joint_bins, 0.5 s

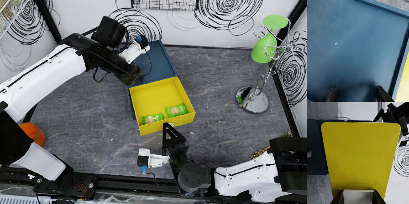R joints 90 84 16 67 69 -89, 156 -30 189, 93 37 -1, 0 2 100, 36. L joints -29 89 83 -50 10 14, 338 88 236, 40 -43 -81, -72 -69 1, 55. Camera -117 -7 763, 54 4 -84, 7 -100 0

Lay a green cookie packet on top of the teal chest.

128 128 128 128 128 128 68 109 128 148 104 126 135 148
